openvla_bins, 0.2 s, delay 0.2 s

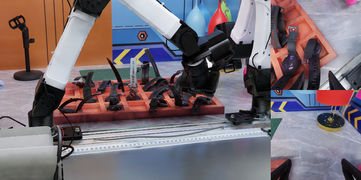R 289 -97 1590, -5 10 99, 100 -6 6, 96. L 196 13 1289, 25 51 83, 92 15 -37, 45. Camera 471, 0 -95 -30

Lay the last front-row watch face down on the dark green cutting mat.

128 128 128 128 128 128 255 129 131 131 128 128 128 121
